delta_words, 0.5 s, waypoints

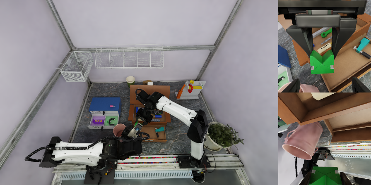R -6 716 321, -44 85 -28, 83 27 -49, 40. L -30 694 259, 33 51 79, 82 25 -51, 74. Camera 888, -1 77 63, 100 1 0

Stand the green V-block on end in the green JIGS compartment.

R close 40 L left 2 up 5 away 3 tipaway 2 ccw 1 tipright 1 close 1
